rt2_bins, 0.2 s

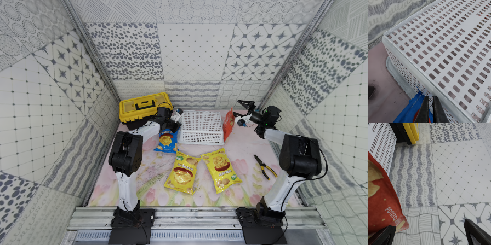R 528 -263 236, 68 74 0, 6 -5 100, 91. L 506 91 100, 49 -57 -66, -76 -65 0, 8. Camera -41 61 799, 63 0 -78, 0 -100 0

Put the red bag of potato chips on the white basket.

0 128 128 128 128 128 128 8 128 128 128 128 128 128 233
